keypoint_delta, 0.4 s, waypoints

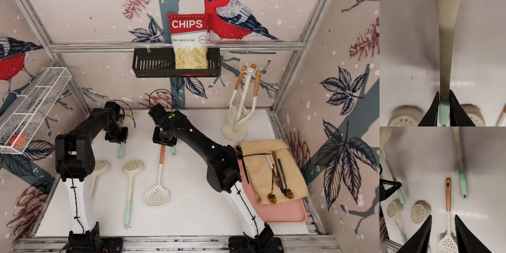R -129 743 520, -28 92 28, 95 30 -5, 41. L -349 823 579, 4 99 14, 100 -4 3, 15. Camera 874, 0 77 64, 100 0 0

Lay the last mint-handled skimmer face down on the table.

R501517493522514487516502487 L496526494472503489502499489
